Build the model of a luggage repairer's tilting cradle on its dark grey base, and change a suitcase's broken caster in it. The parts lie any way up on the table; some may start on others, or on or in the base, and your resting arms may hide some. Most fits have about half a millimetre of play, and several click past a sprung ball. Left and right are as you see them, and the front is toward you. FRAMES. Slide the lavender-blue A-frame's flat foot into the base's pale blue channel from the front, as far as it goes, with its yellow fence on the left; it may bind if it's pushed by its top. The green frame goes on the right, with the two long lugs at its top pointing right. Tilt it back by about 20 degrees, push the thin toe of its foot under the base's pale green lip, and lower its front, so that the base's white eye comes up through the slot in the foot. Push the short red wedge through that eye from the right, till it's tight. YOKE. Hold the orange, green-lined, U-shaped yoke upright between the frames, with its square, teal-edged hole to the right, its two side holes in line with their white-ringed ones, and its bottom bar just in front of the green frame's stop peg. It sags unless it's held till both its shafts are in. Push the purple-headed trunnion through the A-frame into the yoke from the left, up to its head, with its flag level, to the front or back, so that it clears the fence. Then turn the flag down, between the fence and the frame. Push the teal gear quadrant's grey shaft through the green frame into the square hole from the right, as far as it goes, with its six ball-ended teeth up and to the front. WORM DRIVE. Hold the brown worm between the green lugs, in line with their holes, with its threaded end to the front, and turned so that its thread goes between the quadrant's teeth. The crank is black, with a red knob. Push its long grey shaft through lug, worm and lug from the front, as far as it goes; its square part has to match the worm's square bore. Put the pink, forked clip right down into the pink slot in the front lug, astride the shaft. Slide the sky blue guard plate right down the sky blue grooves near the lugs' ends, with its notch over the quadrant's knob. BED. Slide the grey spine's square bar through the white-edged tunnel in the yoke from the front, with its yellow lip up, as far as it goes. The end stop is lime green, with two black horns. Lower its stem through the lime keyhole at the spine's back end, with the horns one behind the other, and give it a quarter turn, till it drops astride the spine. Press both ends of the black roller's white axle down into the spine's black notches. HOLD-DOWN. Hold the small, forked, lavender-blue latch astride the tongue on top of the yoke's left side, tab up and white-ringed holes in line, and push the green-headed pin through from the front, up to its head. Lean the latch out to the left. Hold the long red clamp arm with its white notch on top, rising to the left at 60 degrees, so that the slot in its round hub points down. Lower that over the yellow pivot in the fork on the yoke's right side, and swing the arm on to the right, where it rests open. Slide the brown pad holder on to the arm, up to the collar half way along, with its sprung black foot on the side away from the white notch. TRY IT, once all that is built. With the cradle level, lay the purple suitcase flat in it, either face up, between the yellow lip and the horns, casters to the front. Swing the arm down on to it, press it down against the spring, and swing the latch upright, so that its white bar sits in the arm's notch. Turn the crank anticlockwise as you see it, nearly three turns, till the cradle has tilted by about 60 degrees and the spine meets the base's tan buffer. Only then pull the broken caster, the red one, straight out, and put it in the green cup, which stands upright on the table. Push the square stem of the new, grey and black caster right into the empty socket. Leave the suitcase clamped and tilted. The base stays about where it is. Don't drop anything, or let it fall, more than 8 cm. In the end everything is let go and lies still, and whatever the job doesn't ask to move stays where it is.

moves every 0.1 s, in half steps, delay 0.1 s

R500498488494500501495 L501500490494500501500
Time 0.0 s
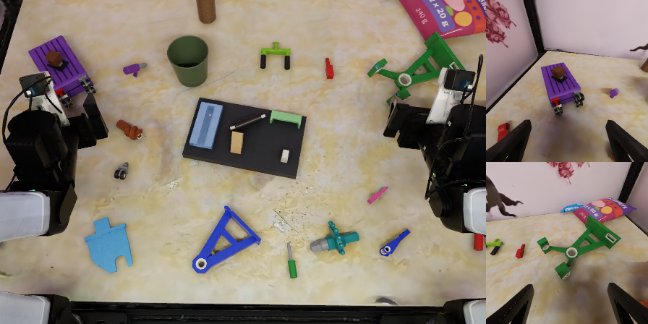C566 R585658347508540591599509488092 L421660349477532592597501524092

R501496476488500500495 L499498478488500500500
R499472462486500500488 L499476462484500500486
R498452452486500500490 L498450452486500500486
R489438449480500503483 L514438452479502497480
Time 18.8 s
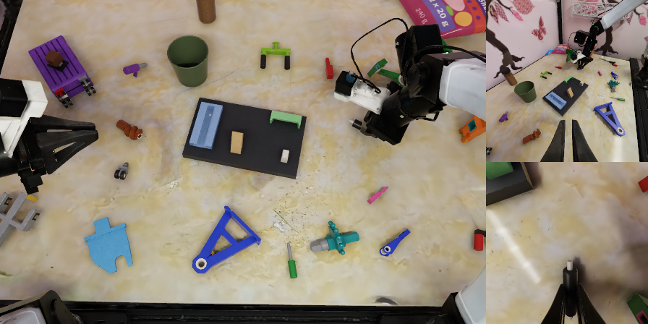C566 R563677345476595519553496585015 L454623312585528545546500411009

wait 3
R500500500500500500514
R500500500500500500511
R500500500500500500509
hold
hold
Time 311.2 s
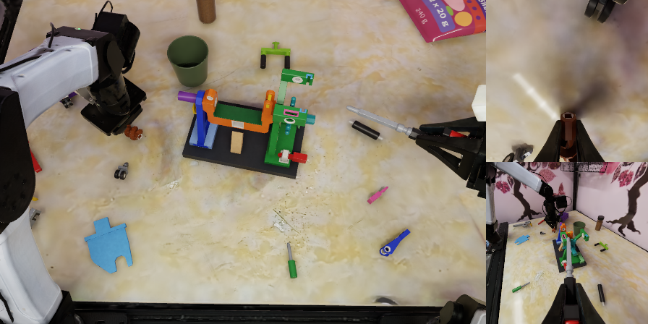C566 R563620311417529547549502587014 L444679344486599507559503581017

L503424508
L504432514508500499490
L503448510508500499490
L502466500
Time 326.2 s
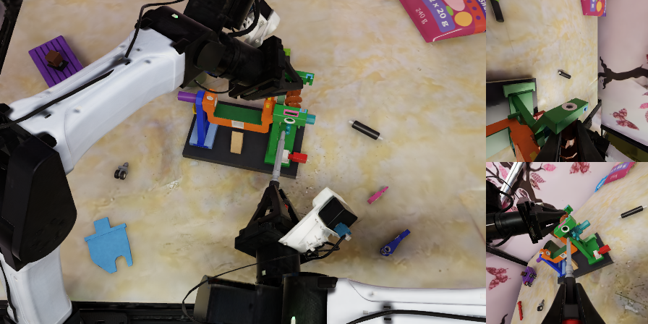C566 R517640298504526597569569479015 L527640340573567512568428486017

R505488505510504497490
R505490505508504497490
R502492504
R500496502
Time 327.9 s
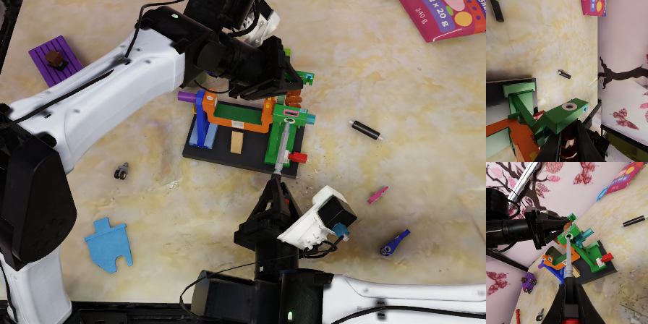C566 R518638300507520598571568481015 L527640340573567512568428486017

R504498501
hold
hold
hold
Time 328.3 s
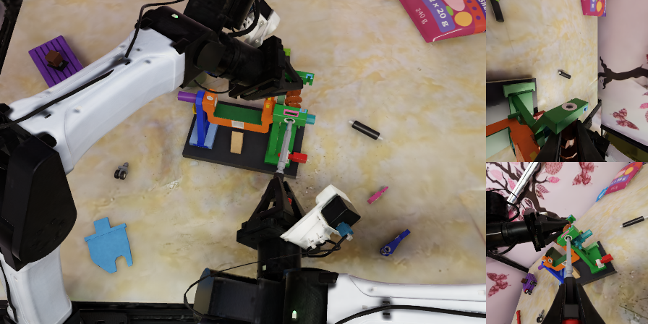C566 R518638300507520598570569481015 L527640340573567512568428486017

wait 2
R498502500
R496504501
R496504501
R496504501
R498504500
R498504500
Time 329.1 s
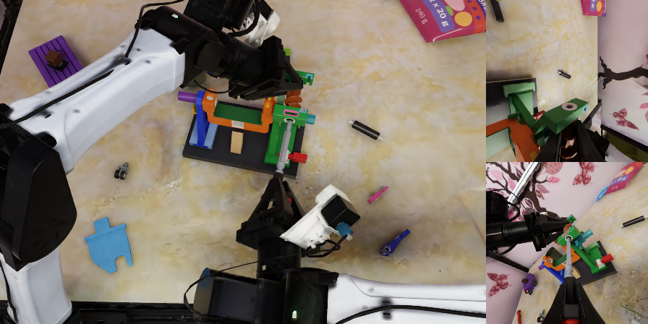C566 R518638300507519598570569481015 L527640340573567512568428486017

R498504500
R498504500
R498504500
R498504500
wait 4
R498500502
R499498504
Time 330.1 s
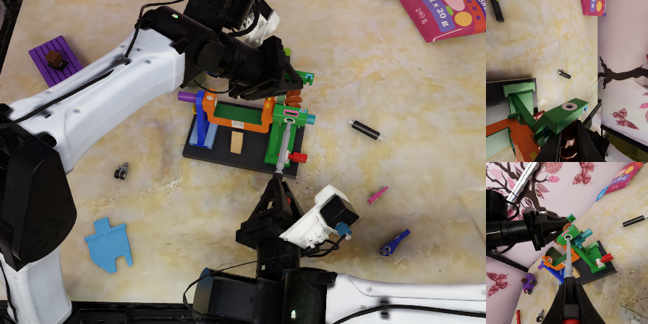C566 R518638300507520598570569481015 L527640340573567512568428486017

R499498504
R499498506
R499498506
R501498510
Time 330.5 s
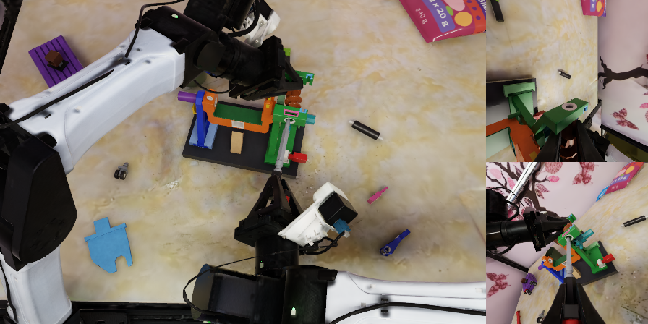C566 R518638301508520598570569481015 L527640340573567512568428486017

R502498512
R504498514
R504494514
R502492512
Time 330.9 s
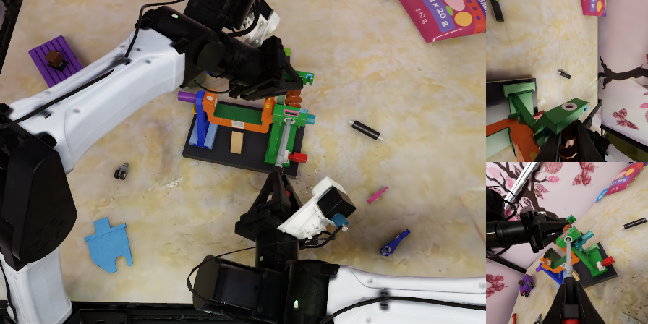C566 R518639303509519598571567480015 L527640340573567512568428486017

R501490510499496506490
R501490510499496506490
R501490510499496506490
R500492512499496506490
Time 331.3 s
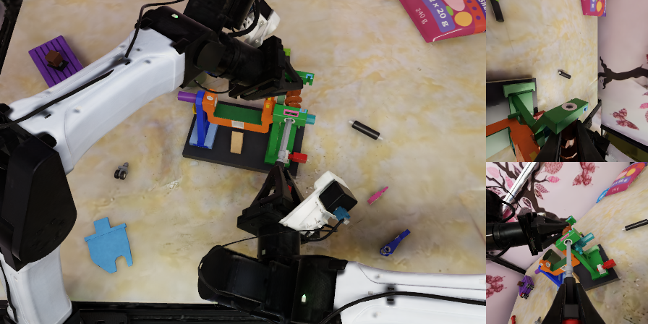C566 R519638305508519598571567480015 L527640340573567512568428486017

R500494514
R500494514
R500494512499496504490
R500494512499496504490
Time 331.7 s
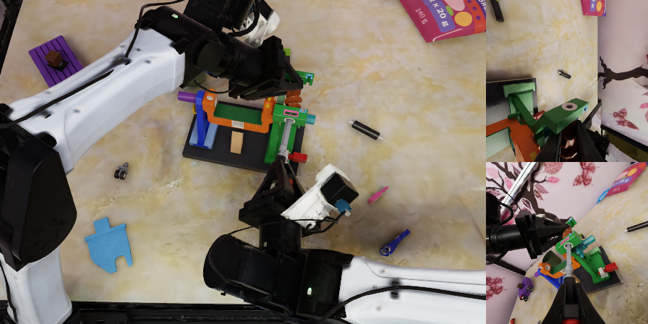C566 R519638307509519598571568480015 L527640340573567512568428486017

R502494512499496504490
R501494510499496506490
R501494510499496506490
R499494510499496506490
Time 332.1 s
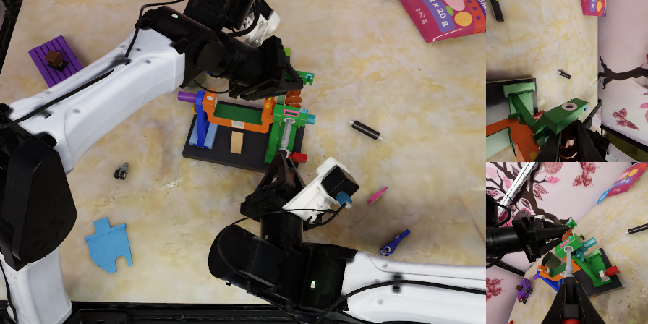C566 R520638310509519598571567480015 L527640340573567512568428486017

R499494510499496504490
R501496510
R503496510
R503496508499498506490
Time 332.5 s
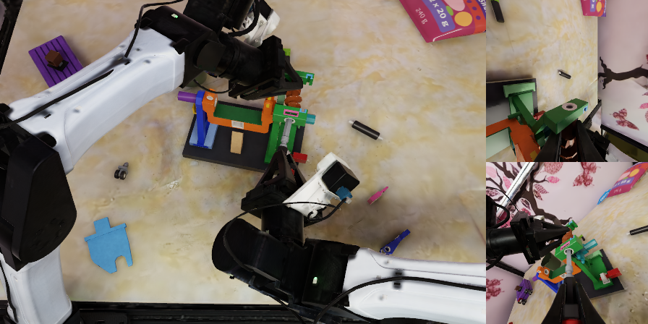C566 R520638311509519598572567480015 L527640340573567512568428486017

R503496506499498506490
R502496504
R502496504
R502496502
